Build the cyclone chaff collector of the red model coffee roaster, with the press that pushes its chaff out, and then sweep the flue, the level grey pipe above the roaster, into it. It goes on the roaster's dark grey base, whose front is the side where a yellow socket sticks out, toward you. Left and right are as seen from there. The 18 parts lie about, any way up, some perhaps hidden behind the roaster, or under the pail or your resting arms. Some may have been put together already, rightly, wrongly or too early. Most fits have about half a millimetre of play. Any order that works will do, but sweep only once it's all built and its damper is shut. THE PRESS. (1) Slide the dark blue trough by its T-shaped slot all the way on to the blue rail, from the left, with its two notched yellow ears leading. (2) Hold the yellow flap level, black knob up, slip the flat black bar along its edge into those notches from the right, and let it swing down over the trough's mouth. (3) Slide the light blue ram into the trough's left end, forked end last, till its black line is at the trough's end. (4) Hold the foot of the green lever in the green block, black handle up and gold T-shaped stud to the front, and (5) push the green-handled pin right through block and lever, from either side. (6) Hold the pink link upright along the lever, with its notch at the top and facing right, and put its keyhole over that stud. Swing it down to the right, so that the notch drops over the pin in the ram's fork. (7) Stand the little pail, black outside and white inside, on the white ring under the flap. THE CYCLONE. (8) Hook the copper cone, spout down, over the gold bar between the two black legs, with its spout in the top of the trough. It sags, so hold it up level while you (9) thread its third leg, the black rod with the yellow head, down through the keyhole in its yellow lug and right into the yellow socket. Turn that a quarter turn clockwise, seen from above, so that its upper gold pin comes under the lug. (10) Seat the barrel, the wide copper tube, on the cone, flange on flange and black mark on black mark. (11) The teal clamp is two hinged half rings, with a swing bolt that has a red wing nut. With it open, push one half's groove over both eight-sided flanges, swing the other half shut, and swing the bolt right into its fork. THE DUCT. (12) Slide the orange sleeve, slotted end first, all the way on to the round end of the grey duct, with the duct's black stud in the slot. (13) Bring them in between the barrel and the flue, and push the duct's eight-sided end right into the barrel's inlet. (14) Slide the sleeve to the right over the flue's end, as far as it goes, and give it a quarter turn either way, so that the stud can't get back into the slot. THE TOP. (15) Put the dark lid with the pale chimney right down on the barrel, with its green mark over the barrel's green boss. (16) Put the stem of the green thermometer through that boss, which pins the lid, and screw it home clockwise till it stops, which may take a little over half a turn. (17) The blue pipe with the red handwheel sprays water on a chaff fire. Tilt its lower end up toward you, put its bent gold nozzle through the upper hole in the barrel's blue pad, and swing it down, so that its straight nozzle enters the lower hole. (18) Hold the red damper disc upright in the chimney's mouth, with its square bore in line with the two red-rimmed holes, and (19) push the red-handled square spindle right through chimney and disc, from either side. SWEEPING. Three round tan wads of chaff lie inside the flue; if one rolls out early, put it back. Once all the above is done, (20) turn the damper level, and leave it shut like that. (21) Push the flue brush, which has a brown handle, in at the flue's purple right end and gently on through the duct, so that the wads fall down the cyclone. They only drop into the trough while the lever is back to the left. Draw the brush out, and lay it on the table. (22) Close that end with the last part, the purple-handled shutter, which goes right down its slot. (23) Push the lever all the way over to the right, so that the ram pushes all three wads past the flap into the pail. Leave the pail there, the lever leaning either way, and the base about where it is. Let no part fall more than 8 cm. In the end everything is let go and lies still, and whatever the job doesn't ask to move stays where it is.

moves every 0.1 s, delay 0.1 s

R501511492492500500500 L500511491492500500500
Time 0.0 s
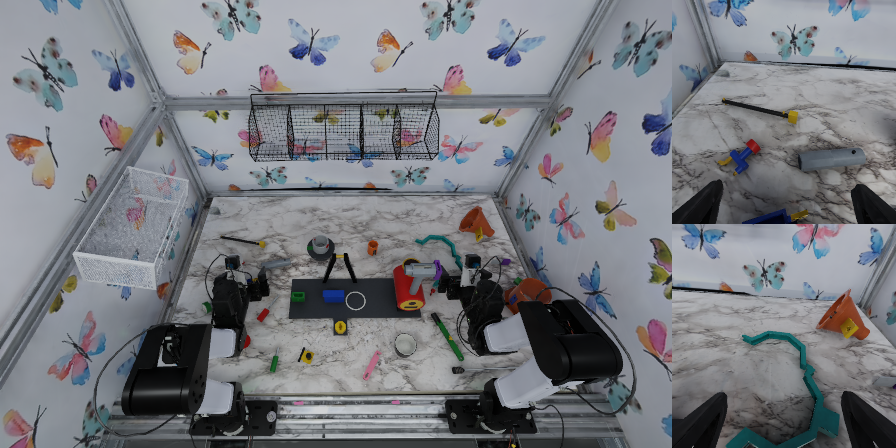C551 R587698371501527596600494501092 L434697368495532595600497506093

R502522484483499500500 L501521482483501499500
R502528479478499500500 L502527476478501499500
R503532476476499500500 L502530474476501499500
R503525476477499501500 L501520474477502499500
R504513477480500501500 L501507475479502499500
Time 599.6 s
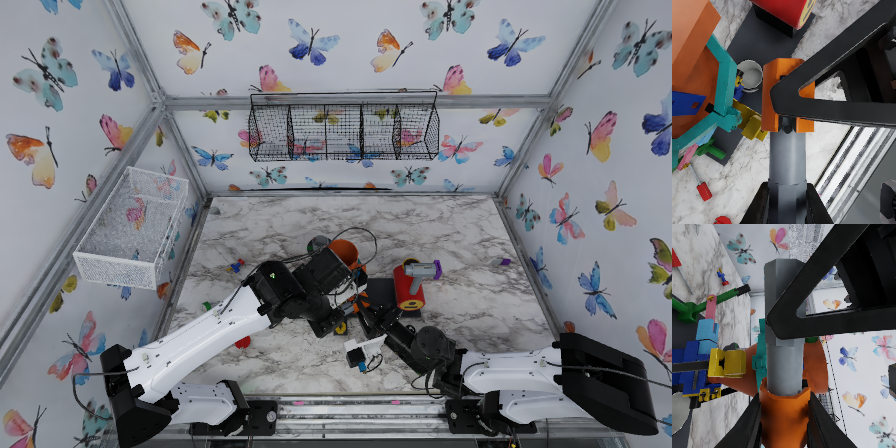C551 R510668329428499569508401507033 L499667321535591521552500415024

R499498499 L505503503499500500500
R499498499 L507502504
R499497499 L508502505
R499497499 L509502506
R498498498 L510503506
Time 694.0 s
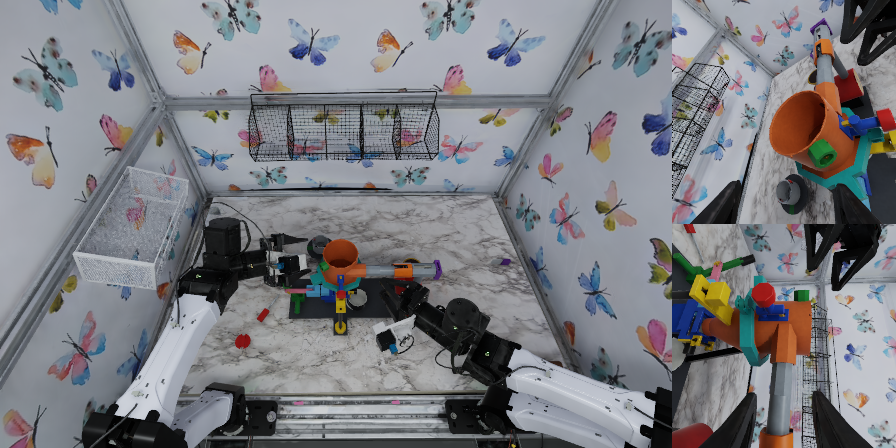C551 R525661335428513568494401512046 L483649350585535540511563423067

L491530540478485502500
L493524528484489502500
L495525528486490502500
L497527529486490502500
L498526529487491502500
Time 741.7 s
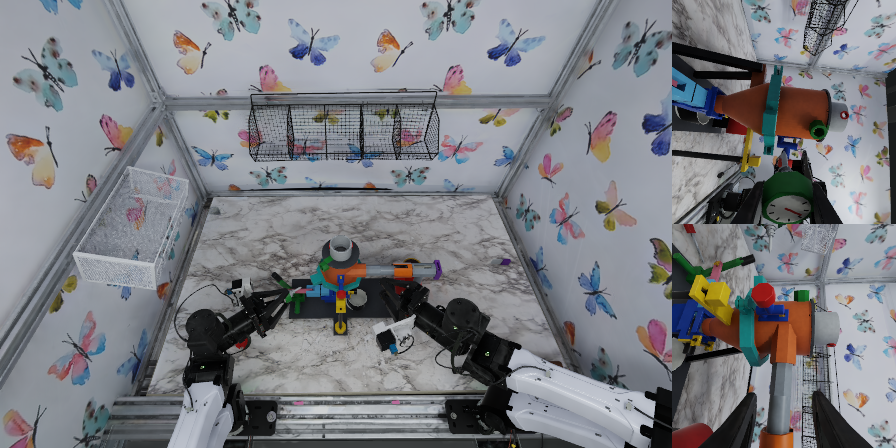C551 R525661335428513568494401512046 L472667334580500560491401511032

L508464507496496486490
L506473509500495491490
L504477511503495495490
L504477512505496496490
L506477511506497497490
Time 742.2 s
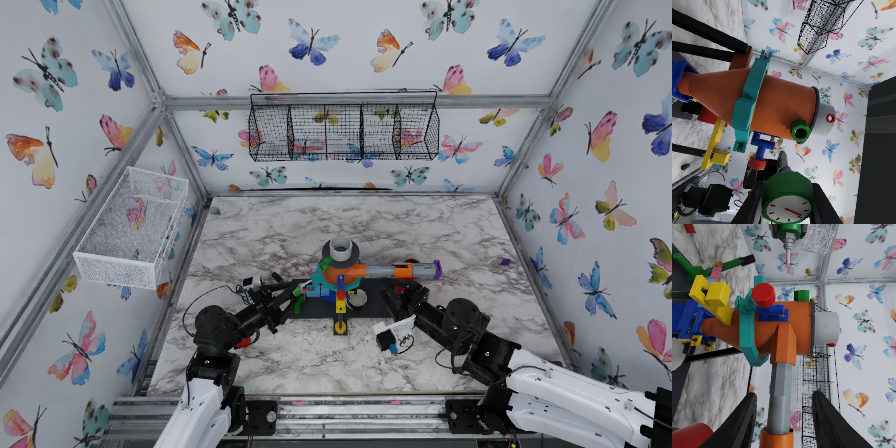C551 R525661335428513568494401512046 L477662335580497560479405522032

L507476509507497497490
L504475507508497498490
L502474507509497498490
L502475507508497498490
L504477507508498498490
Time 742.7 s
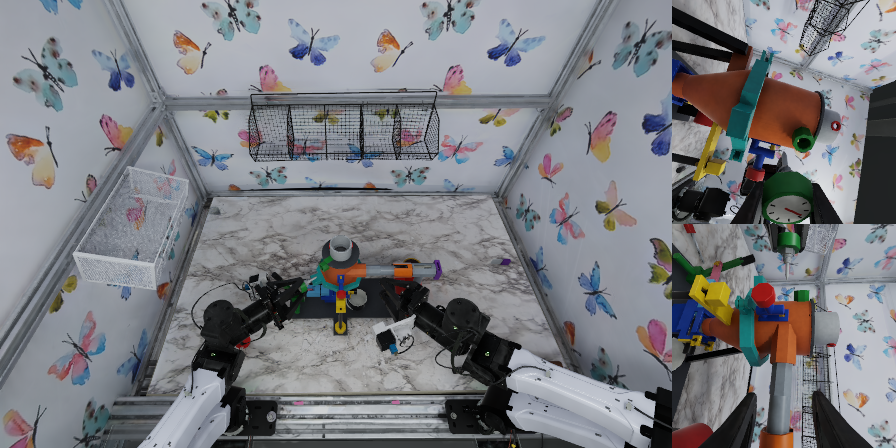C551 R525661335428513568494401512046 L481662338580497560479405524032

L504478506508498498490
L503478506508498498490
L501476505508498498490
L500475504509498498490
L499475503509498498490
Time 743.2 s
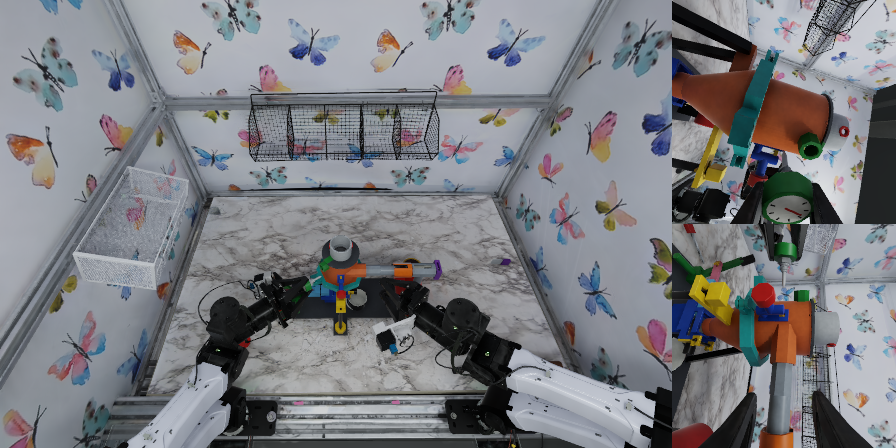C551 R525661335428513568494401512046 L483663339580498560479406525032

L499476502508498498490
L498477502508498498490
L498477502508498498490
L498480501507499498490
L499486500505499499490
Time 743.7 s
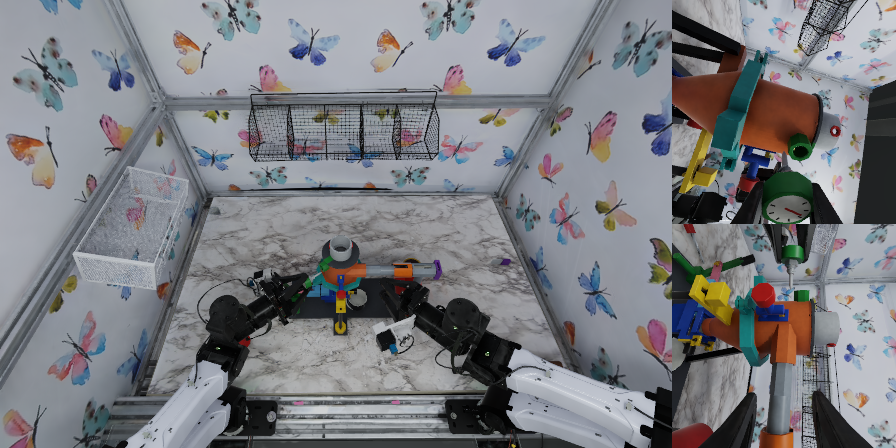C551 R525661335428513568494401512046 L483660340579495561478405521032

L499493500503499499490
L499498500
hold
L500502500
L500502500
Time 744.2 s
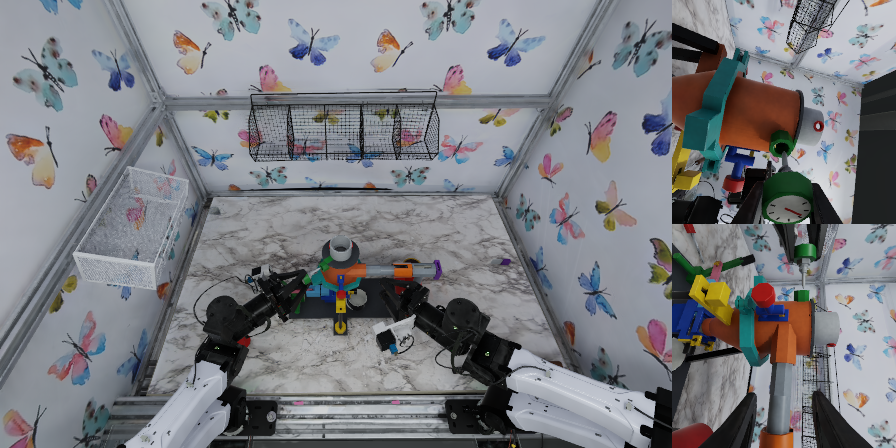C551 R525661335428513568494401512046 L483657340579492561477404518032

L500502500
L500502500
L500502500
L500502500
L500502500
L500502500
L500502500
L500502500
L500502500
L500502500
L500502500
L500502500
L501503501498501501490
L501504501
L501504501
L501502500
L501502500
L502501500
L502501499
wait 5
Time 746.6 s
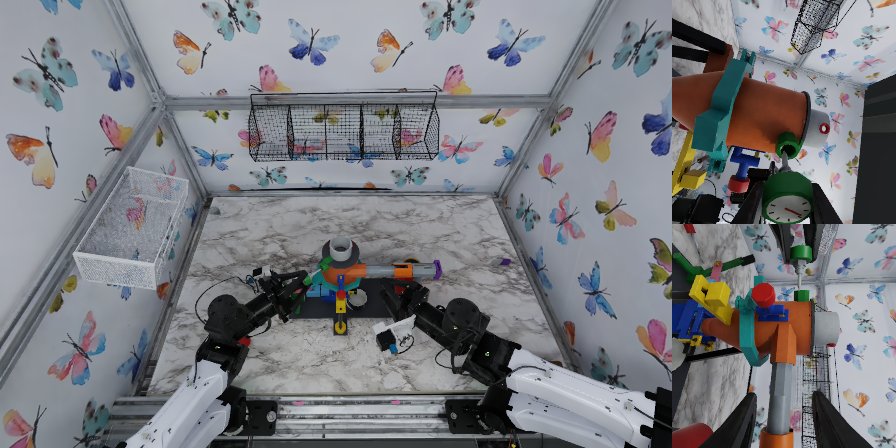C551 R525661335428513568494401512046 L483659340579494561477405520032

L500498501
L500498501
L500497500
L500497500
hold
hold
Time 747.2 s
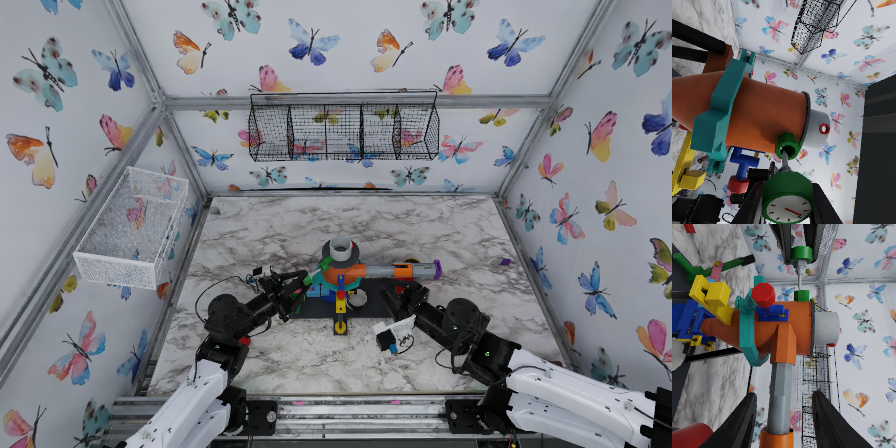C551 R525661335428513568494401512046 L483658340579494561478405520032

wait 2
L500500500
L501500501499500499490
L501500502
L501500502
L501498502
L502498501
L502497501
L501498501
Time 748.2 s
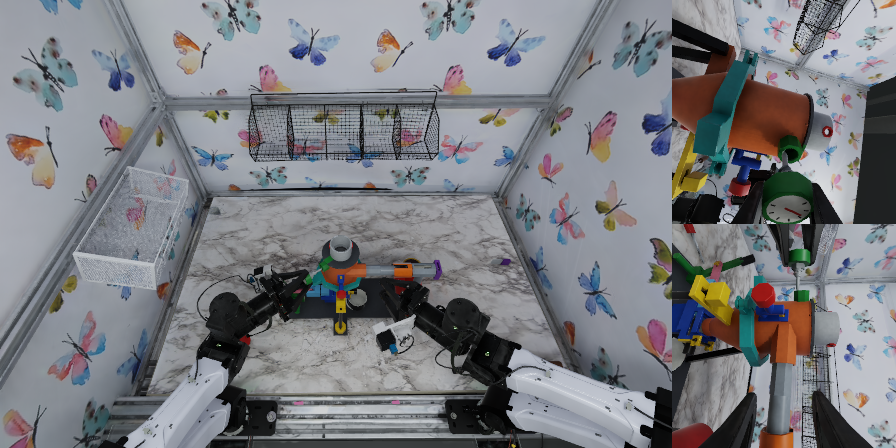C551 R525661335428513568494401512046 L483659341580495560478405521032

L500498501
L499498501
L499498501
L499498501
hold
hold
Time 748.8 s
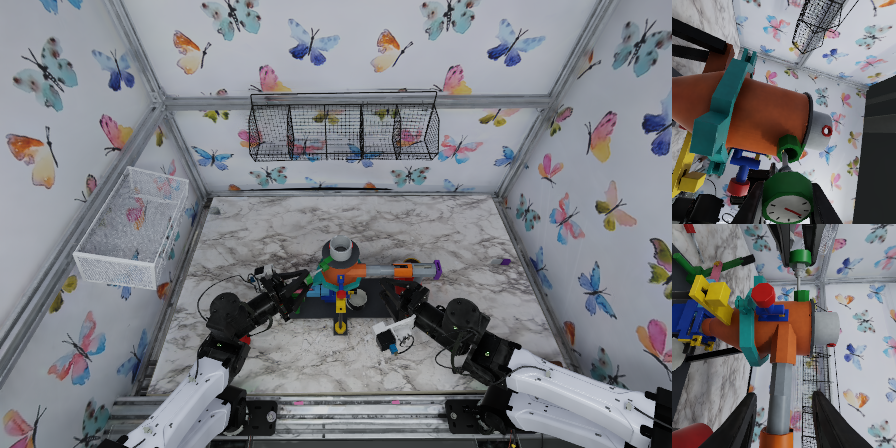C551 R525661335428513568494401512046 L484659341579494560478405521032

hold
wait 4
L501500499
hold
L500499499501501500490
hold
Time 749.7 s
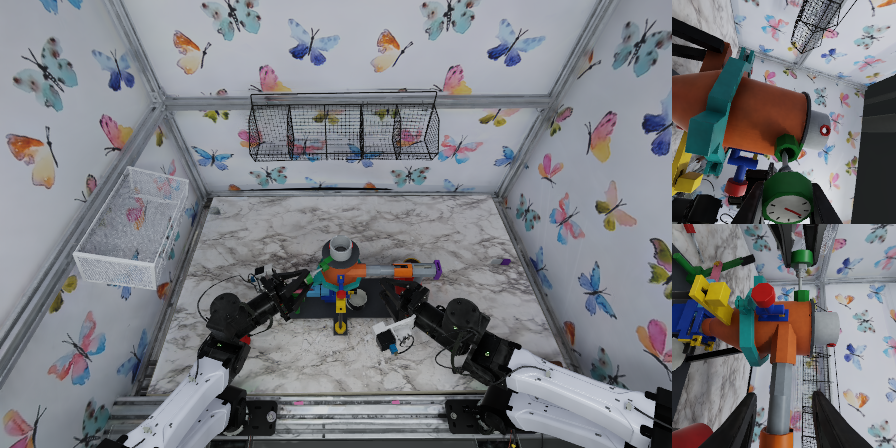C551 R525661335428513568494401512046 L484658341579494560477405520032

hold
hold
hold
hold
L500500500
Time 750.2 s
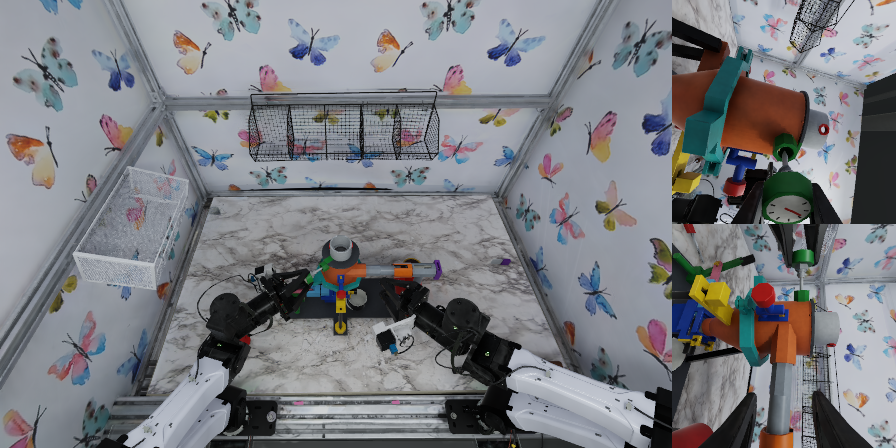C551 R525661335428513568494401512046 L484658341580493560477405520032

L500499501501499500490
L501499503
L502498504
L504498505
L504497505
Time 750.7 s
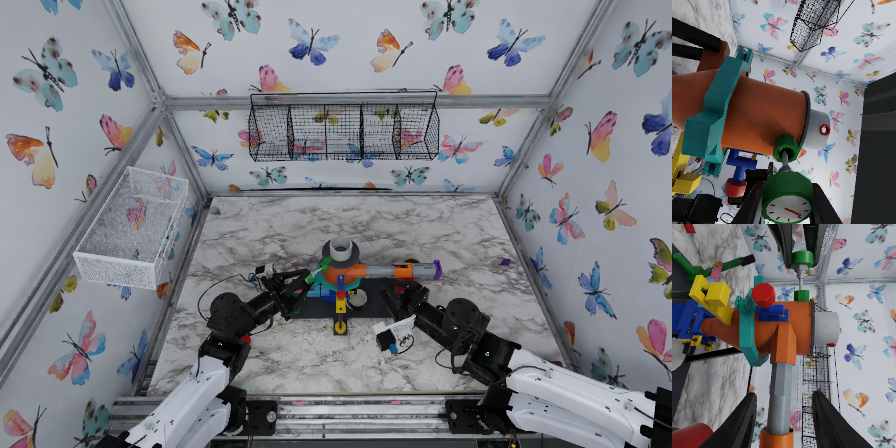C551 R525661335428513568494401512046 L484658341580493560477405520032

L505495504
L504496505
L505496505
L505496505
L505497505
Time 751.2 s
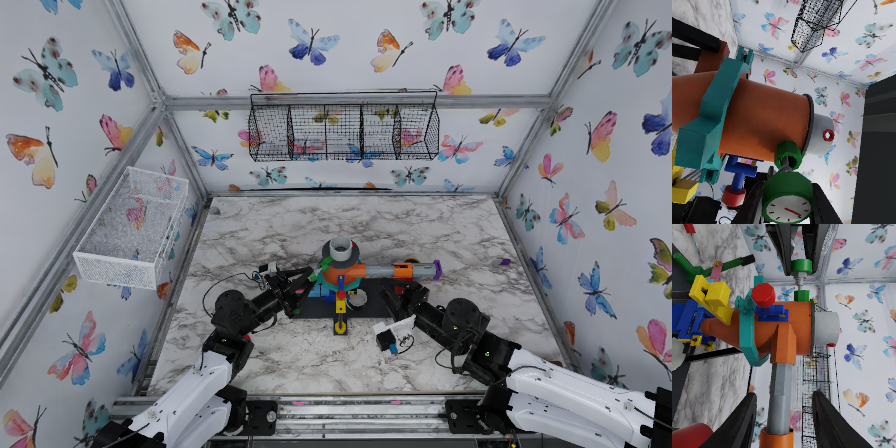C551 R525661335428513568494401512046 L486658342580493560477405520032

L505498505
L506498505
L506499505
L505500504
L505501503500500501490
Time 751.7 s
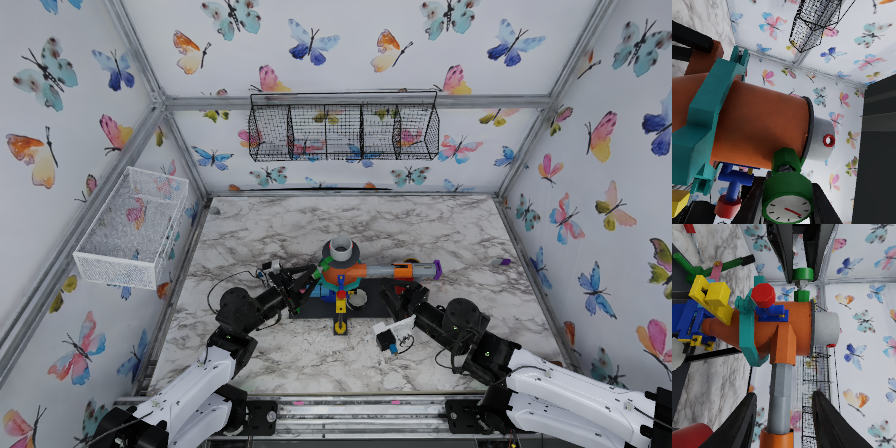C551 R525661335428513568494401512046 L488658344580492560476405519032

L504501502
L503501502
L502501501
L502501501
L502501501
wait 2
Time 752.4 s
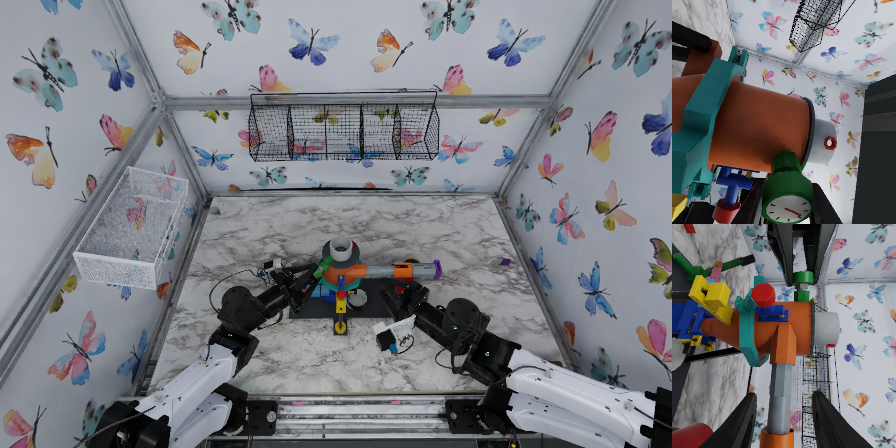C551 R525661335428513568494401512046 L489658344580492560476405519032

hold
L500500500500500500490
hold
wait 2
L499500501507500505490
L498500501513499510490
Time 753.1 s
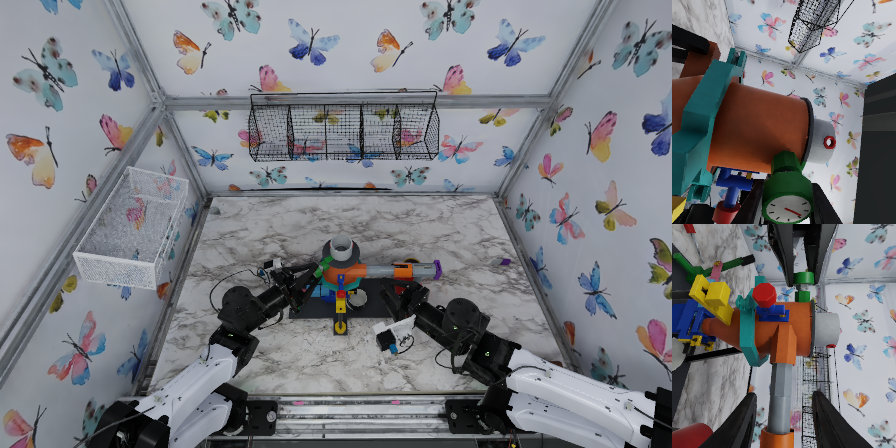C551 R525661335428513568494401512046 L489658345579492560477404518032

L498500501519499514490
L499500500522500516490
L499501499524501517490
L498500499524500517490
L498500499525500517490
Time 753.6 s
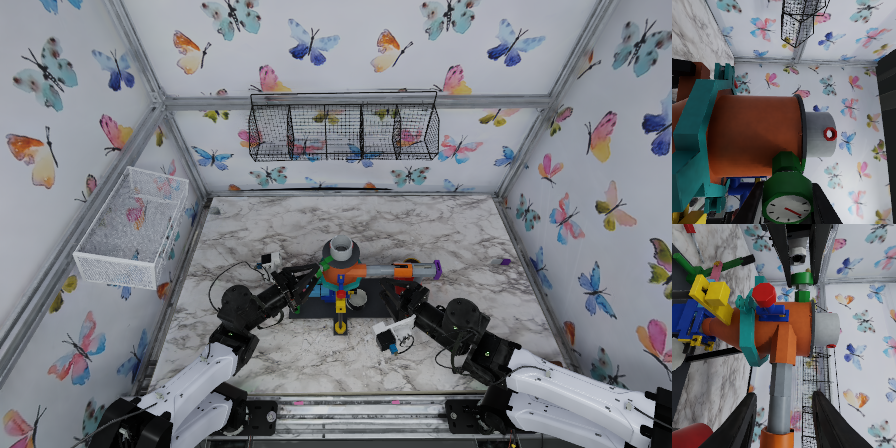C551 R525661335428513568494401512046 L489658345581492558492400497032

L498500499525500518490
L498499499525500518490
L499499500525500518490
L501499501525500518490
L502500502526500518490
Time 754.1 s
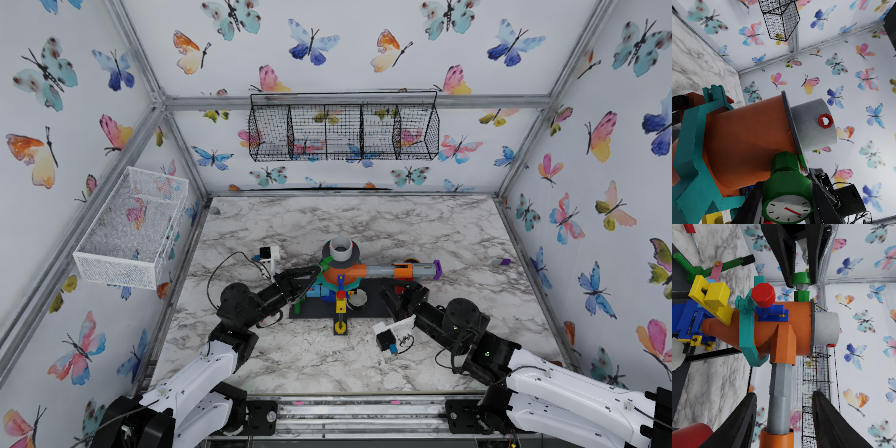C551 R525661335428513568494401512046 L489658345583493556513406469032

L501500501526500518490
L500501500525501518490
L499501499525501518490
L500501499524501518490
L499501499524501518490
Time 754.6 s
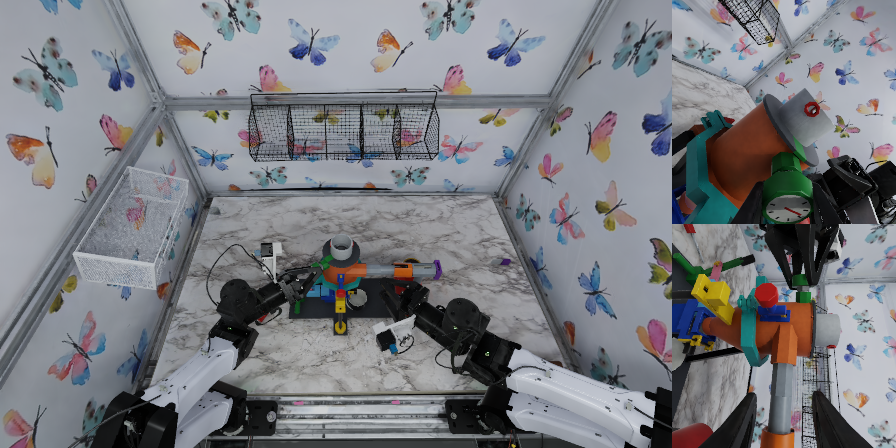C551 R525661335428513568494401512046 L489657345584494554531424443032

L499501499524500518490
L499501498525500518490
L499500498525500518490
L498500498525500518490
L498500498524501518490
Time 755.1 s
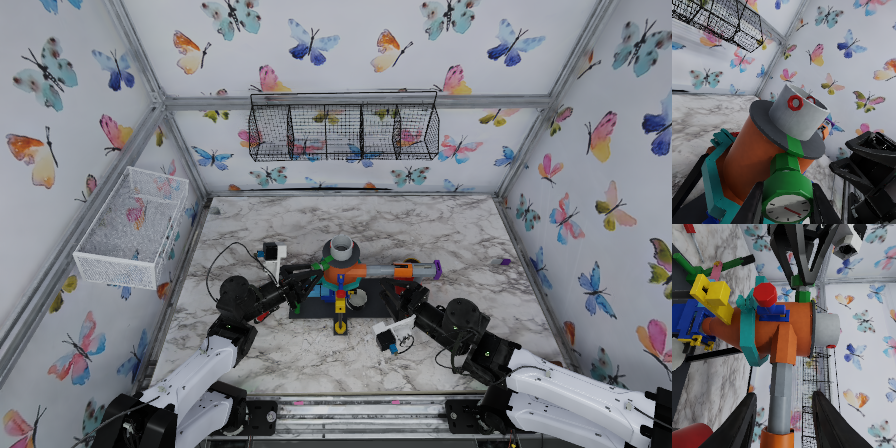C551 R525661335428513568494401512046 L489658345586497552545455423032

L497500498524501518490
L497499498525500518490
L498499498525500518490
L499499499525500518490
L499499499525500518490
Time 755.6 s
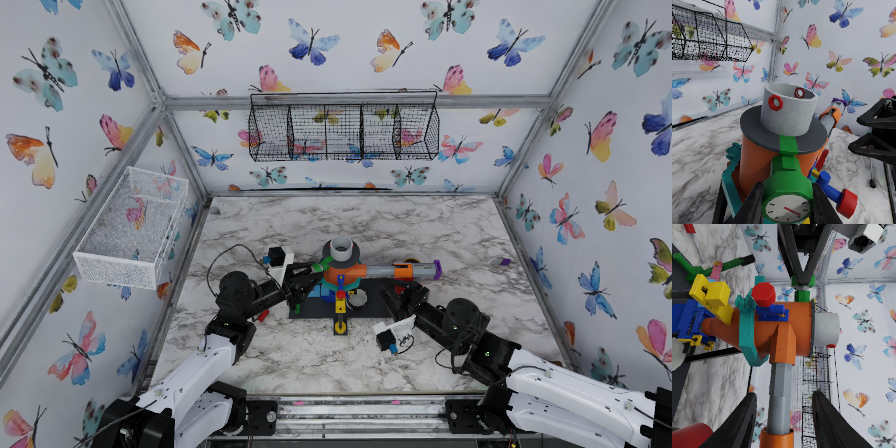C551 R525661335428513568494401512046 L489658345586500550550485415032

L499499499525500518490
L499500499525500518490
L498500499524500517490
L498500498524500517490
L498500498524500517490
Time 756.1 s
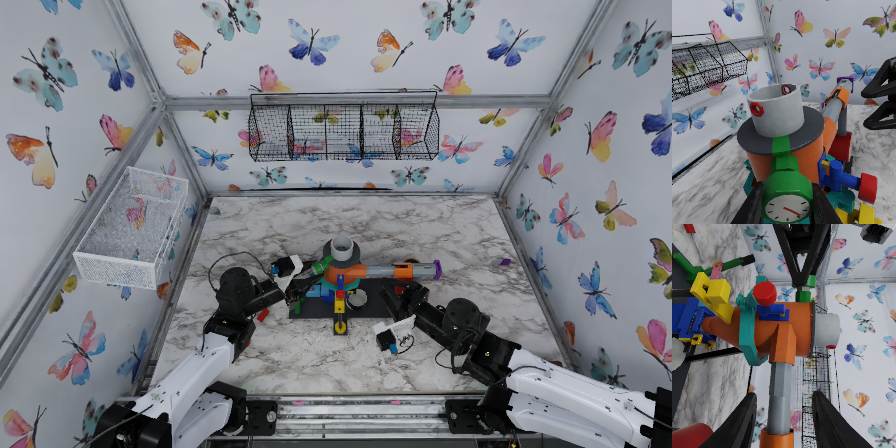C551 R525661335428513568494401512046 L489658345586503550548521415032

L500500500500500500490
L500500500500500500490
hold
hold
hold
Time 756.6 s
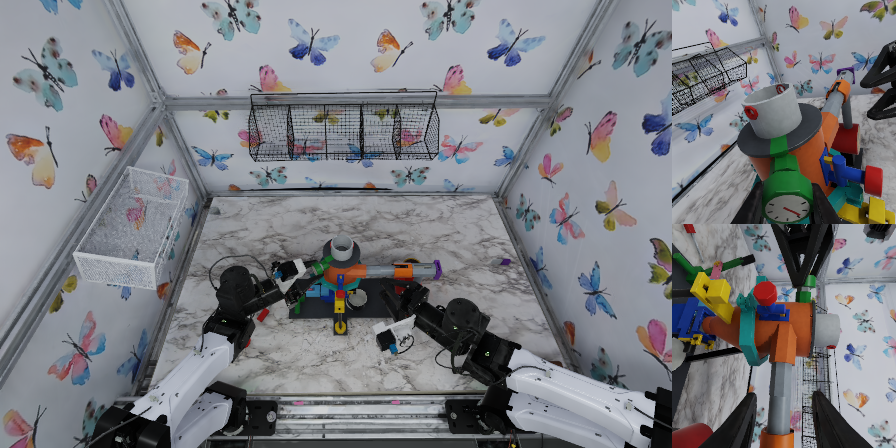C551 R525661335428513568494401512046 L489657346586504550547530417032

L500500499500500500514
L500500499500500500514
L500500499500500500510
hold
hold
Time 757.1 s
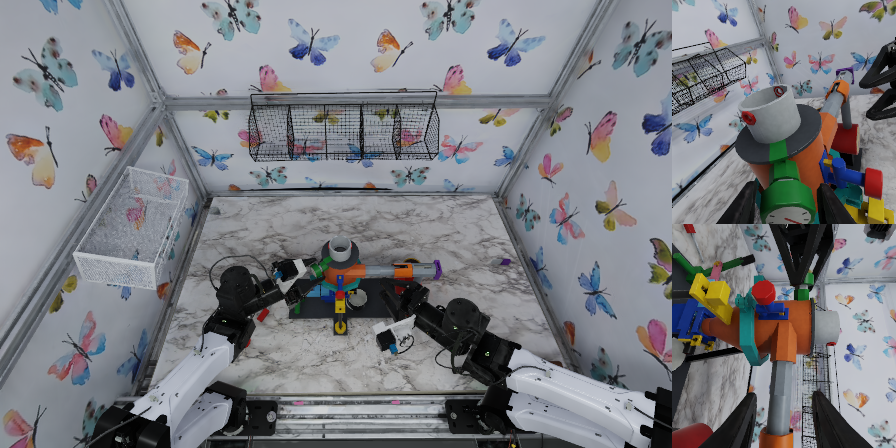C551 R525661335428513568494401512046 L489657345586504550547530417044

hold
hold
hold
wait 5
L492504492497502500514
L484508484495504500514
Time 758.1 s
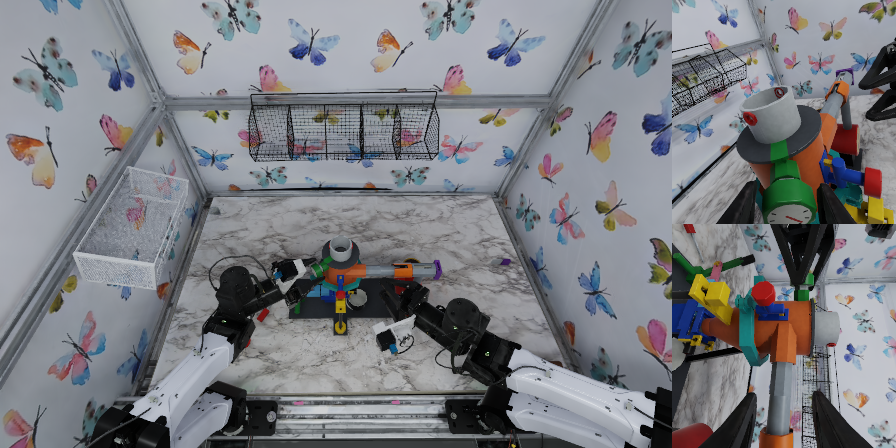C551 R525661335428513568494401512046 L489657345587504550546530417050

L481509484495503501508
L483514488494501501500
L488526493485497500500
L488536495478494499500
L487542495472491498500
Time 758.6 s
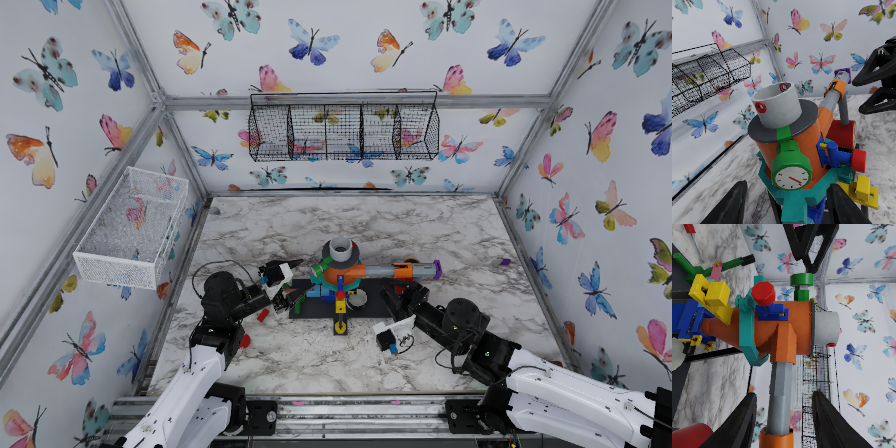C551 R525661335428513568494401512046 L483657341586505551548528417058

L484543496469488497500
L483544496468487496500
L483545495467486495500
L483546495467486495500
L483545494468485495500
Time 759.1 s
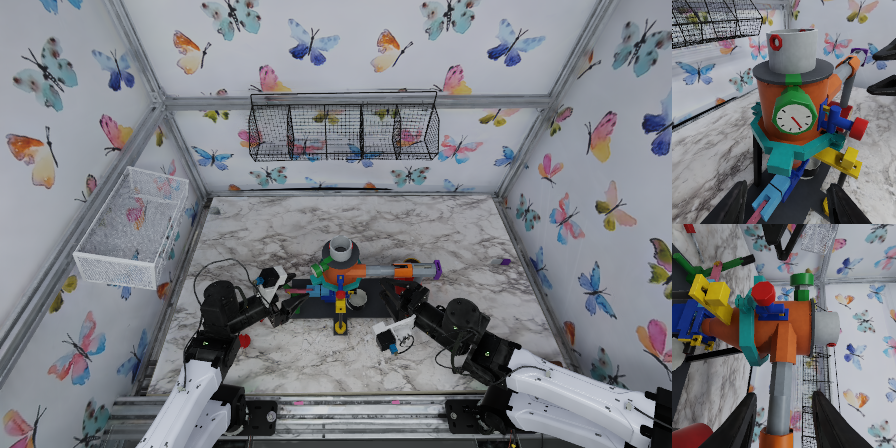C551 R525661335428513568494401512046 L478668339579518559560501420058

L482543494469485495500
L482541493470484495500
L482540493470484496500
L483540492471484496500
L482540492471483496500
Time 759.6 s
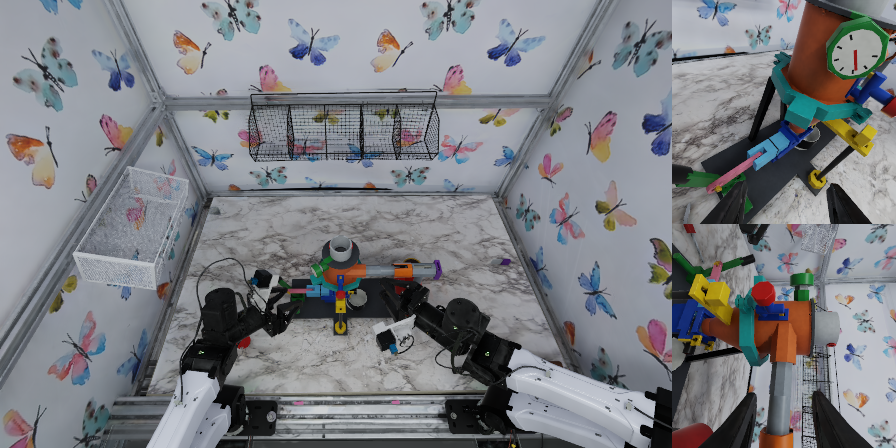C551 R525661335428513568494401512046 L472679337568535564573473437058

L481539492471482497500
L481538491472481497500
L481536491473481497500
L480532491474480498500
L481530491475480498500
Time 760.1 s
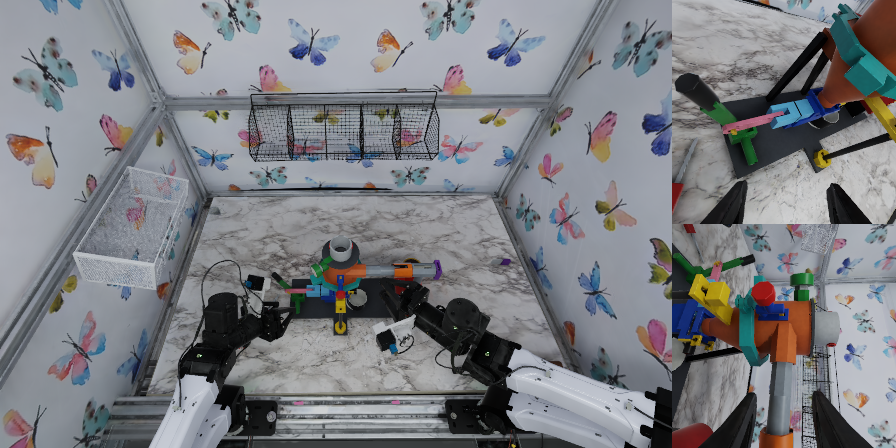C551 R525661335428513568494401512046 L466689334556552564582456464058

L481527491476480499500
L482524492477480499500
L482520493478480499500
L481518493479479500500
L481517492480478501500
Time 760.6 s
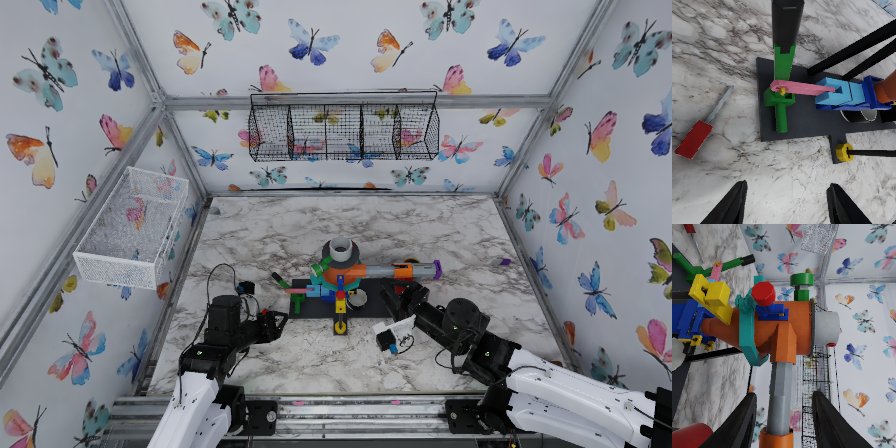C551 R525661335428513568494401512046 L460697332543567560587451493058

L481517492480478502500
L481516491480477502500
L479516491480477503500
L479514490481477504500
L479513490482476504500
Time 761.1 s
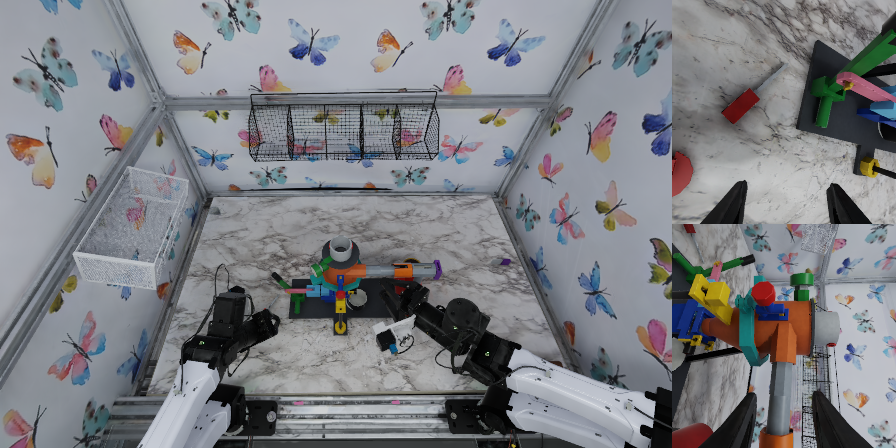C551 R525661335428513568494401512046 L453703329525582551585456529058

L479512489482476505500
L478512488482475506500
L478511487482475508500
L477510487483475509500
L477508487484475510500
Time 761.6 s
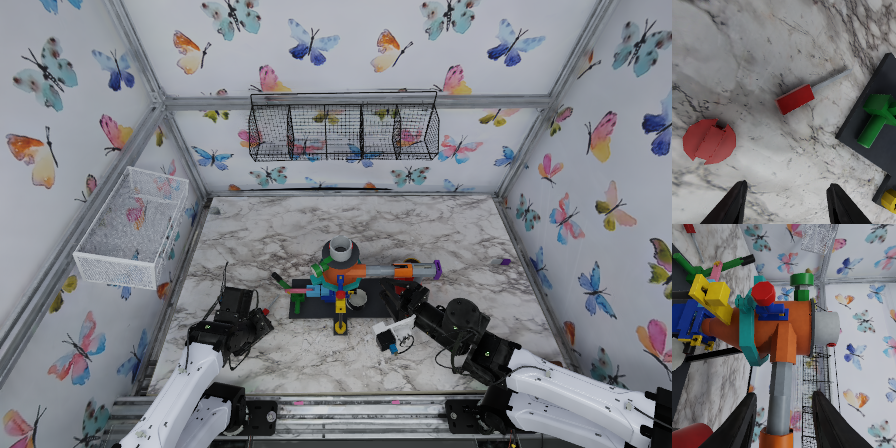C551 R525661335428513568494401512046 L447706327509592539577468556058

L477507488485475510500
L483505489489481508500
L484504489490482508500
L484504490491482508500
L486504491491484507500
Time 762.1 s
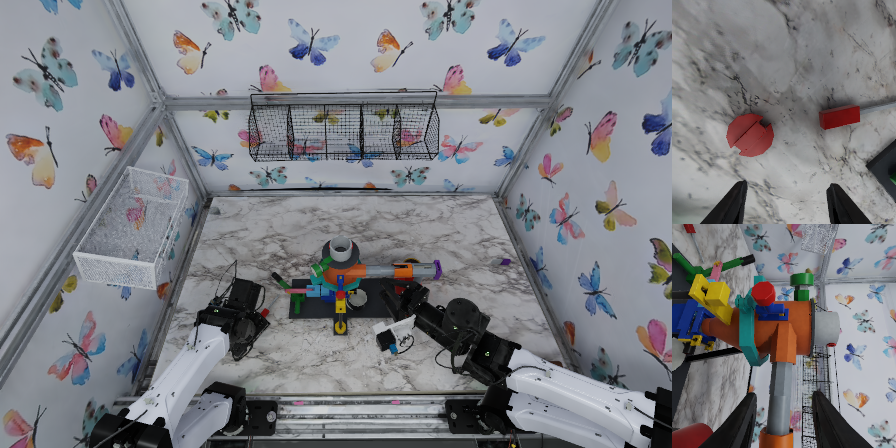C551 R525661335428513568494401512046 L442708325493596526563483576058

L486504491492485508500
L486503490492486509500
L485503489491485510500
L487503489492488508500
L489502490494490507500
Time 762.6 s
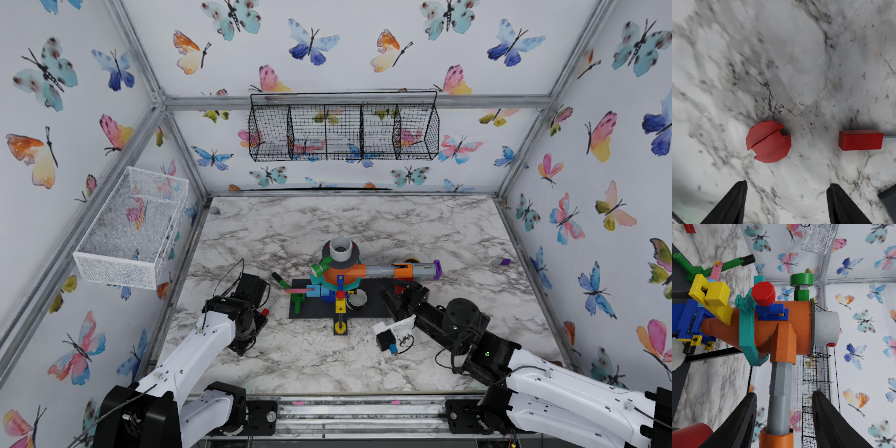C551 R525661335428513568494401512046 L439709324483597518551493586058

L491502491495492505500
L493502492495494505500
L494502492495496504500
L494501492495497504500
L494501492495498504500
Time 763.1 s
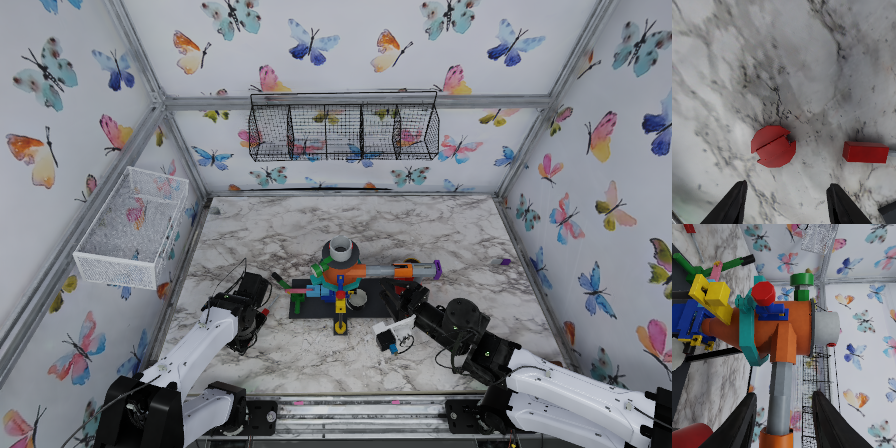C551 R525661335428513568494401512046 L438709324480597516545495589058

L494501491495498504500
L495501492496499503500
L497501494497499502500
L498501497
L499500498
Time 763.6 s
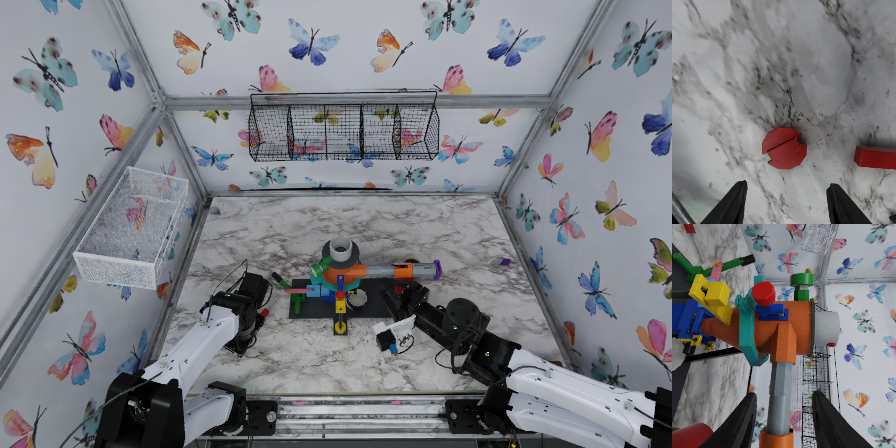C551 R525661335428513568494401512046 L436710322476596512544500590058

hold
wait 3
L500502504502500499500
L500503506
L500505508504500499500
L500506508504501499500
